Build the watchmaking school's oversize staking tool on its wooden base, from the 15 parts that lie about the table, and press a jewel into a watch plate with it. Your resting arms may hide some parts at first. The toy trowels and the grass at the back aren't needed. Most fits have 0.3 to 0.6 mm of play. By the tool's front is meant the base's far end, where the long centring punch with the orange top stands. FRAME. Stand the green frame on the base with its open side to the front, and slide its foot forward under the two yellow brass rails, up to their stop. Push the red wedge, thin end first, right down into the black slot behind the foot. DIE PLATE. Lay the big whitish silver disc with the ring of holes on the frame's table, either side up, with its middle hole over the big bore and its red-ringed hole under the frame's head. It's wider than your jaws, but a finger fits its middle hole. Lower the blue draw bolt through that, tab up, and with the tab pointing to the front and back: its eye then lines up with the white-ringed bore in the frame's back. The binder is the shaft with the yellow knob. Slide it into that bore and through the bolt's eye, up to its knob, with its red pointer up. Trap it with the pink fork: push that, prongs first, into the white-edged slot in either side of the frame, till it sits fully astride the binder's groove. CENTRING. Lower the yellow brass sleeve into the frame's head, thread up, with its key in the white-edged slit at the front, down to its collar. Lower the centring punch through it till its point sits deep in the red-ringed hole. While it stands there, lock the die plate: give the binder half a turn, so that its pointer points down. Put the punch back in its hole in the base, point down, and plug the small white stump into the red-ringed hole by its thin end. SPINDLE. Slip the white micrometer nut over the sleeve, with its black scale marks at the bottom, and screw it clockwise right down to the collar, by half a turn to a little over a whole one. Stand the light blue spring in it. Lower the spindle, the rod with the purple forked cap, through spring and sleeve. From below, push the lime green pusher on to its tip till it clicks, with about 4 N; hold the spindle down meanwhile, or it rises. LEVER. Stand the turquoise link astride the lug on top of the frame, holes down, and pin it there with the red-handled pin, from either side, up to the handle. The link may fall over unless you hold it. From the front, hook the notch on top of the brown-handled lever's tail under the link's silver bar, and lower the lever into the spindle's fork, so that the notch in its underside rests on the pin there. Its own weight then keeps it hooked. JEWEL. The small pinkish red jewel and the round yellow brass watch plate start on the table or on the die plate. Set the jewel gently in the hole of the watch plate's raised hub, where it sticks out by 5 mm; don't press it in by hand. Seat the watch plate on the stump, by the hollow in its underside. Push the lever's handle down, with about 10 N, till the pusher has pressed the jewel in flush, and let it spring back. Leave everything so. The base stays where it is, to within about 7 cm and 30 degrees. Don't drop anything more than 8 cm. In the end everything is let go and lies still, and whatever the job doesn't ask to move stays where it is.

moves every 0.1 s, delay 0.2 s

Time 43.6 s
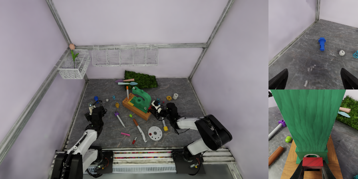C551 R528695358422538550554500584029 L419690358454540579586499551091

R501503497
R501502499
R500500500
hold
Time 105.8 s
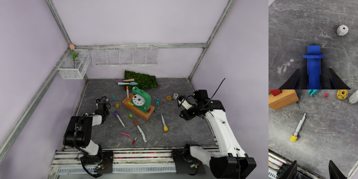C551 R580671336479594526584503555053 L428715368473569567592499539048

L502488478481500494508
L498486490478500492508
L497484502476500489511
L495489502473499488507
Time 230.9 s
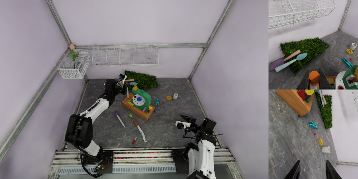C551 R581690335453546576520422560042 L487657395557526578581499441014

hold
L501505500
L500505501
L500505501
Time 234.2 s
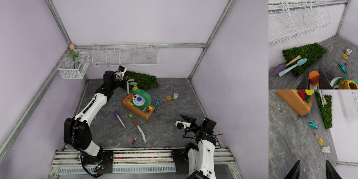C551 R581690335453546576520422560042 L488637395558527577580498440014

L499451491495498502500
L499462495494497502500
L499469496493497502500
L500475494493497502500
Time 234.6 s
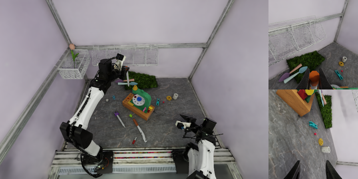C551 R581690335453546576520422560042 L489614394558523578580499440014

L500475492494497502500
L502476490496496502500
L504476489497495502500
L510482486498495501500
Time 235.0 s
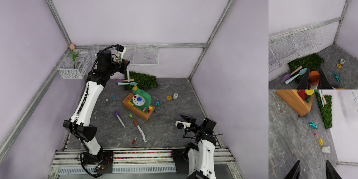C551 R581690335453546576520422560042 L491603393557525578581499441014

L512487484498495500500
L512494484498495500500
L507493488499495500500
L504492490500495500500
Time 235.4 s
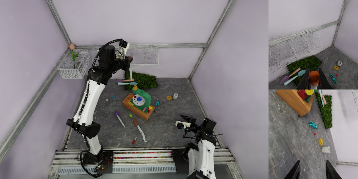C551 R581690335453546576520422560042 L497598388557525578581498441014

L501491491501496499500
L502494492
L501495492501498499500
L501494491
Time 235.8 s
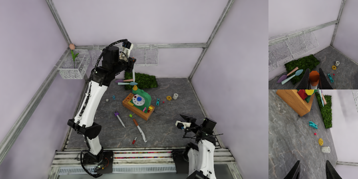C551 R581690335453546576520422560042 L500597386557525579581498442014

L501491490502499499500
L500485488503499498500
L498484489503499498500
L495484490504498498500
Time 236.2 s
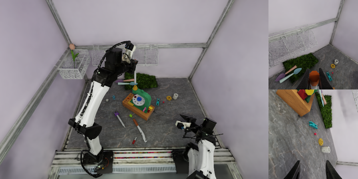C551 R581690335453546576520422560042 L503599385557527577581498441014

L493484492504498498500
L492484492504498498500
L493483492504498498500
L492483492504498498500
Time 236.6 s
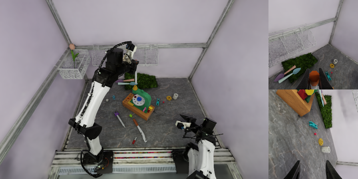C551 R581690335453546576520422560042 L504600385557528577581497441014

L493484492504498498500
L495487494503499499500
L498492497
hold
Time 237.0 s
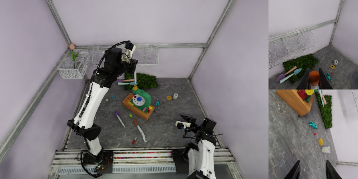C551 R581690335453546576520422560042 L502595382557524579582498442014

L502502502
L502504503
L502505503
L502505503
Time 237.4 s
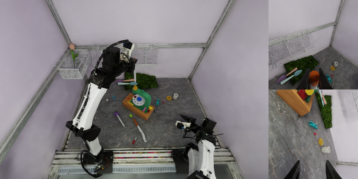C551 R581690335453546576520422560042 L501594382557523579582498442014

L502507503
L502507503
L502506503
L501505502
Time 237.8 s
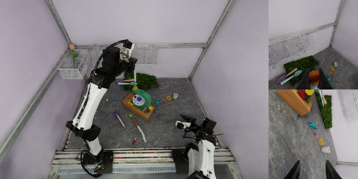C551 R581690335453546576520422560042 L502594382557523579582498442014

L500503500
hold
hold
hold
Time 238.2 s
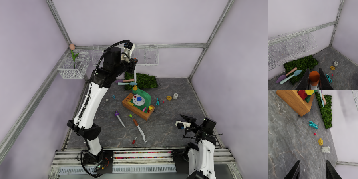C551 R581690335453546576520422560042 L502596383556524579582498442014

hold
L499500499500499499500
L499499499501499499500
L499497498502500498500
L498494496504500497500
L498492495506500496500
L498493495506500496500
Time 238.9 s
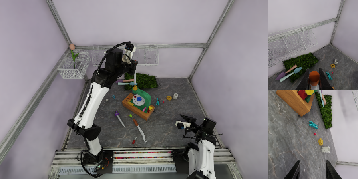C551 R581690335453546576520422560042 L502600384556528578582498442014

L499492497505500496500
L500492499505500497500
L500492499504500497500
L499495498503500498500
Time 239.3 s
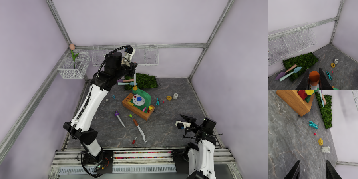C551 R581690335453546576520422560042 L502602383556526579582498442014

L499496497502500498500
L498495497502500498500
L498493497503500498500
L499491498503500498500
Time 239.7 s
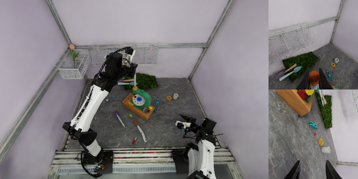C551 R581690335453546576520422560042 L502604383556527578582498442014

L499491498503500498500
L499490498503500498500
L499490498503500498500
L499491498502500498500
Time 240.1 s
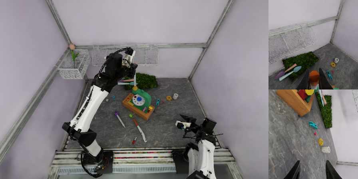C551 R581690335453546576520422560042 L502604383556527578582498442014

L499493498
L499495499
L499497500
hold
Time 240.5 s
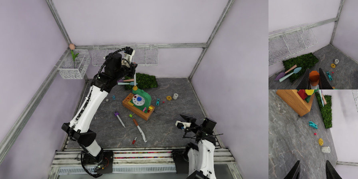C551 R581690335453546576520422560042 L502602382556525579582498442014

hold
hold
L500499500500499500509
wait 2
L501499501501500500500
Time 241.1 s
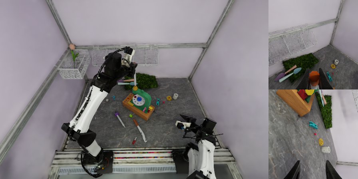C551 R581690335453546576520422560042 L502602382556525579582498443014

L501500501
L501501501
L501504500
L501506500
L501508500
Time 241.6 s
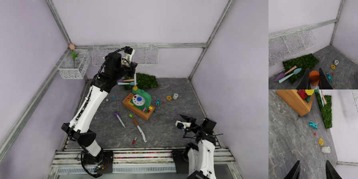C551 R581690335453546576520422560042 L502601382556523579582498443014

L501509501
L501510501
L501511501
L501511501
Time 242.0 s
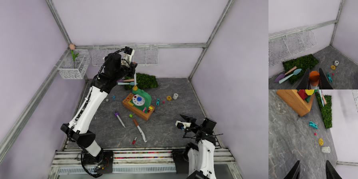C551 R581690335453546576520422560042 L502602382556523579582498443014

L501510500
L501509500
L501509501
L502509502
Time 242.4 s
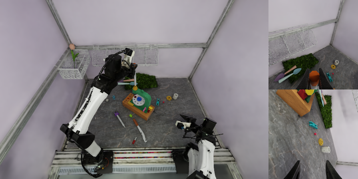C551 R581690335453546576520422560042 L502604382556523579582498443014

L502510503
L502511502
L502511502
L502511501
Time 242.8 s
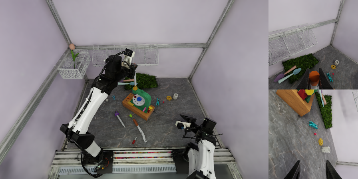C551 R581690335453546576520422560042 L502605383556523579582498443014

L501509501
L502509502
L502509502
L503511503
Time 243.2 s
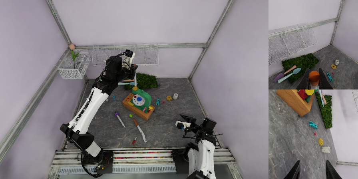C551 R581690335453546576520422560042 L502606383556523579582498443014

L503512503
L503512503
L503512503
L503513502500500500500
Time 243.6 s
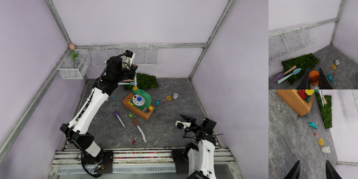C551 R581690335453546576520422560042 L502607383556523580582498443014

L503514502
L503515502
L503514502
L503511502
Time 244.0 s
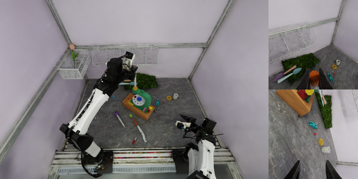C551 R581690335453546576520422560042 L502610384556523580582498443014

L503511501
L503510501
L503511501
L502513501
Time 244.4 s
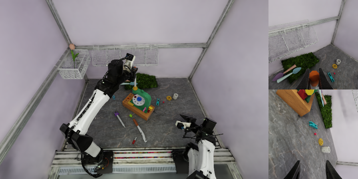C551 R581690335453546576520422560042 L502612384556523580582498443014

L501515501
L501516501
L501512502
L500507501
